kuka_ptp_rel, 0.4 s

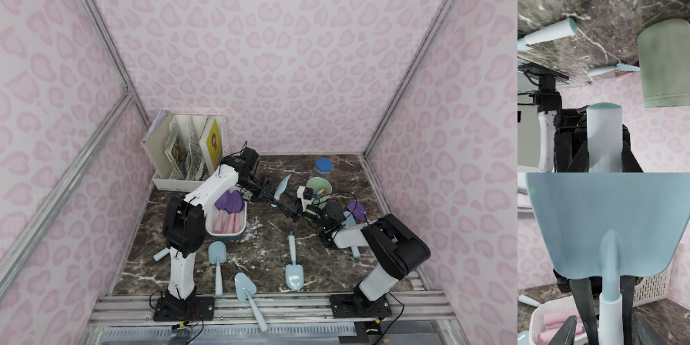R joints 27 96 29 81 -36 7, 313 -31 229, 42 89 19, 90 -43 1, 44. L joints -29 115 104 -61 51 -108, 325 -20 195, -21 -78 -59, 96 -29 5, 23. Camera -119 60 894, 64 -2 -77, -2 -100 1

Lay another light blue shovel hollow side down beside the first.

R: PTP_REL {A1 -4.41, A2 -5.80, A3 -7.68, A4 -6.34, A5 -1.80, A6 0.11}
R: GRIP(43.9)
L: PTP_REL {A1 -1.03, A2 -0.08, A3 3.59, A4 -4.84, A5 -5.24, A6 6.74}
L: GRIP(0.0)
